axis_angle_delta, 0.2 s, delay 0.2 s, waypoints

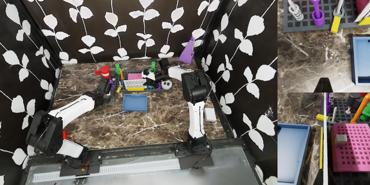R 431 -81 78, 7 82 -57, 100 -8 1, 3. L 320 155 96, 51 -10 -85, -15 -99 2, 0. Camera -160 3 880, 55 -4 -84, -9 -100 -1

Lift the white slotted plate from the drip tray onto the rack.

right position: 0.0 0.0 0.1; rotation: 0.14 0.82 -0.55 0.8; gripper: 1.5
left position: 0.0 0.0 0.0; rotation: 0.80 0.59 0.07 0.4; gripper: 4.0
